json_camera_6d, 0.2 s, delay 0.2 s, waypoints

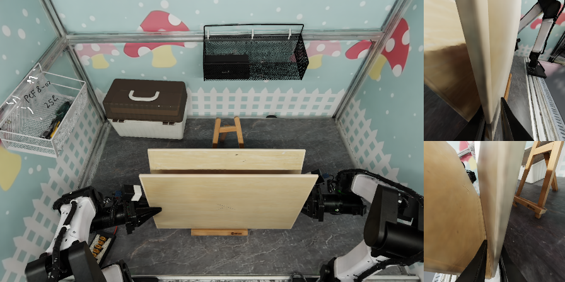R 254 192 784, -96 2 28, 25 -46 86, 18. L -164 193 721, 92 -13 36, 34 68 -64, 21. Camera 880, 0 -64 -77
{"right": {"position": [0.254, 0.192, 0.784], "rotation": [-0.144, -0.890, -0.434, 0.245, -0.457, 0.855], "gripper": 0.018}, "left": {"position": [-0.164, 0.193, 0.721], "rotation": [0.164, -0.718, -0.677, 0.343, 0.685, -0.643], "gripper": 0.021}}

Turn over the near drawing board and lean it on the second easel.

{"right": {"position": [0.250, 0.177, 0.777], "rotation": [-0.058, -0.903, -0.426, 0.251, -0.427, 0.869], "gripper": 0.018}, "left": {"position": [-0.164, 0.188, 0.725], "rotation": [0.157, -0.747, -0.646, 0.343, 0.655, -0.673], "gripper": 0.020}}
